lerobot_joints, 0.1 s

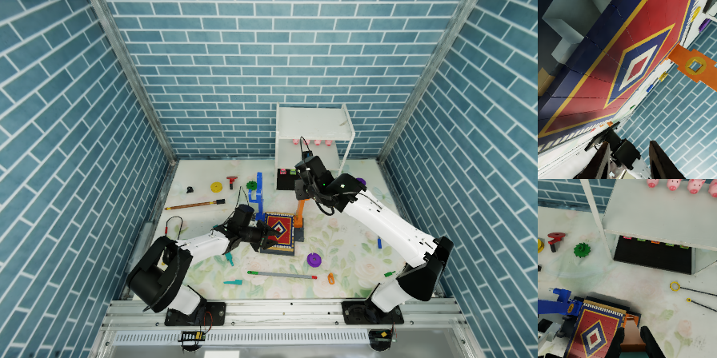R joints 43 91 96 -54 24 24, 350 -72 282, 70 11 -70, 17 -99 1, 16. L joints -33 86 37 6 40 -94, 239 21 90, 12 -84 -53, 63 -35 70, 36. Camera -122 58 892, 63 -1 -78, -1 -100 0
{"right_j1.pos": 42.9, "right_j2.pos": 91.4, "right_j3.pos": 95.9, "right_j4.pos": -54.1, "right_j5.pos": 23.6, "right_j6.pos": 24.0, "right_grip.pos": 17, "left_j1.pos": -32.8, "left_j2.pos": 86.3, "left_j3.pos": 36.6, "left_j4.pos": 6.2, "left_j5.pos": 39.7, "left_j6.pos": -93.8, "left_grip.pos": 39}

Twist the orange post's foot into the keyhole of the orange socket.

{"right_j1.pos": 45.3, "right_j2.pos": 95.1, "right_j3.pos": 100.6, "right_j4.pos": -60.7, "right_j5.pos": 31.2, "right_j6.pos": 36.5, "right_grip.pos": 0, "left_j1.pos": -32.8, "left_j2.pos": 86.3, "left_j3.pos": 36.6, "left_j4.pos": 6.2, "left_j5.pos": 39.7, "left_j6.pos": -93.8, "left_grip.pos": 39}
